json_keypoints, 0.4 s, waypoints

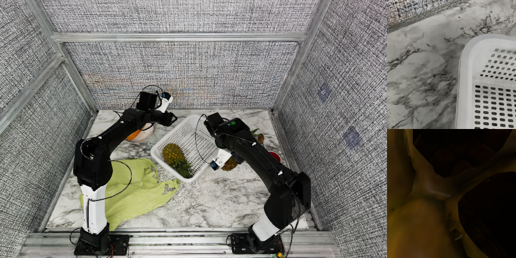R 310 -240 208, 35 -43 -83, 79 61 2, 84. L 527 54 178, 55 -53 -64, -57 -80 17, 55. Camera -125 -58 868, 64 0 -77, -1 -100 0
{"right": {"points": [267.7, -188.2, 307.4, 269.0, -272.0, 207.1, 351.0, -208.6, 208.8]}, "left": {"points": [460.5, 117.7, 255.2, 505.2, 23.8, 184.6, 548.2, 83.6, 171.9]}}

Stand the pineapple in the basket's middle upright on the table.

{"right": {"points": [226.3, -214.5, 267.2, 262.8, -304.5, 190.0, 311.8, -265.2, 192.9]}, "left": {"points": [475.3, 97.6, 252.3, 507.3, 0.1, 179.7, 554.0, 56.2, 163.5]}}
